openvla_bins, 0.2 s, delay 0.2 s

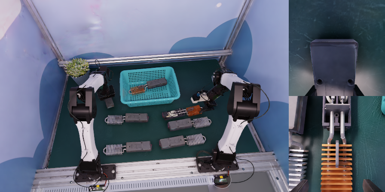R 320 59 1012, -48 59 65, -25 -80 55, 74. L -234 15 1106, -1 48 88, 94 -30 17, 45. Camera 936, -3 -57 -82

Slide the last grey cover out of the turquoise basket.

128 128 128 128 128 128 210 127 132 127 128 113 105 85
